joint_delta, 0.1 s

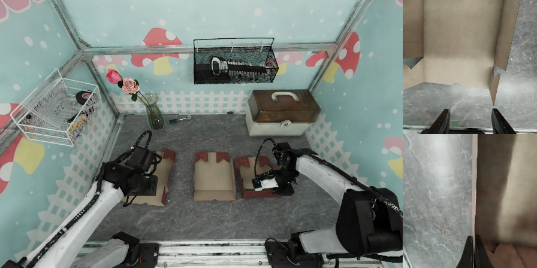R joints 6 86 54 -64 -4 -87, 214 -271 62, -12 6 -99, 99 4 -11, 1. L joints -20 63 55 -68 -7 -19, 203 249 142, 25 3 -97, 0 -100 -3, 47. Camera -52 41 797, 62 0 -78, -1 -100 0

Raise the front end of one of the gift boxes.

R502504511556480520499 L638435441546541683501
